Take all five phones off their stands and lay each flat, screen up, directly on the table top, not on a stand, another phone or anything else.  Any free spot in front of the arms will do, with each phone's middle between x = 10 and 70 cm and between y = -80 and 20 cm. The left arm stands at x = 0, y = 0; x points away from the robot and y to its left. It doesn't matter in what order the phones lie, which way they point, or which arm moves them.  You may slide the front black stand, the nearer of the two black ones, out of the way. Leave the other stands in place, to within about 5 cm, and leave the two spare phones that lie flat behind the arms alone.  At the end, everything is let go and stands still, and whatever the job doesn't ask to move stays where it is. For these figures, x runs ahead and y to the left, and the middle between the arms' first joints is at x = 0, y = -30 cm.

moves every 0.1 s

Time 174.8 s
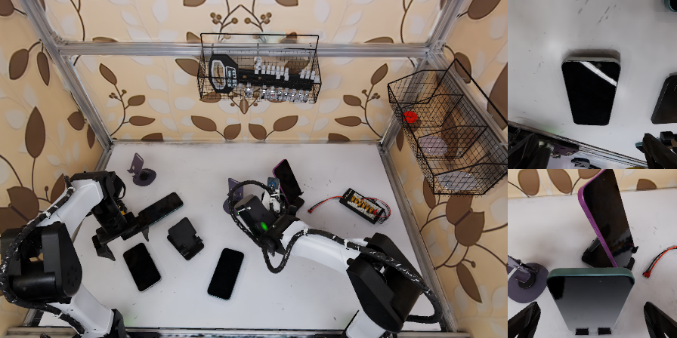C551 R510691370512556582599499486093 L409701340511597477581505559092

R499510508499497502500
R500511508499497501500
R500511506499497501500
R499509504499497501500
R499508502499497501500
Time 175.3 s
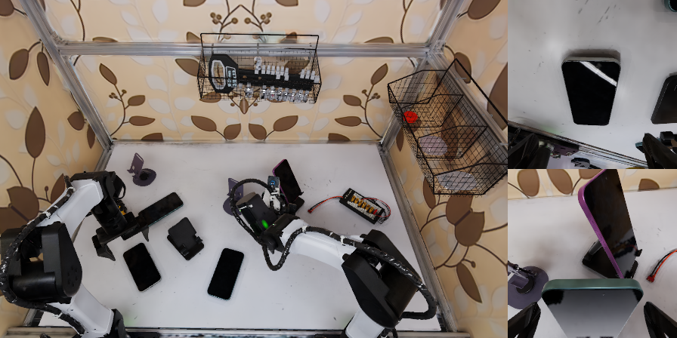C551 R510692372511556582599499487093 L409701340511597477581505559092

R499507501498497501500
R500507500498497501500
R500507500498498501500
R500507500
R500506500
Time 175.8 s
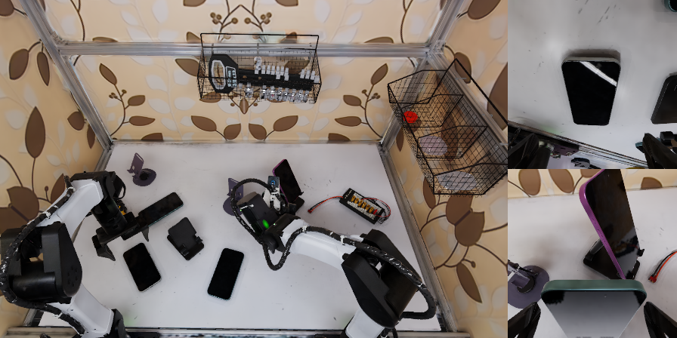C551 R510693372510557582599500488093 L409701340511597477581505559092

R500505500
R500502500
hold
hold
hold
